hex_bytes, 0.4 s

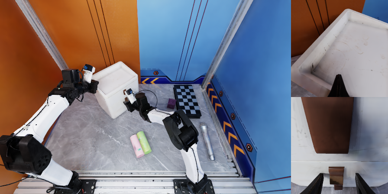R -128 676 541, -67 35 66, 70 0 71, 54. L -296 514 550, 28 49 82, 94 1 -33, 0. Camera 795, -1 76 65, 100 1 0

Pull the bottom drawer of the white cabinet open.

5587EE8667FC7DF8086A48008008007F98027FEFEF
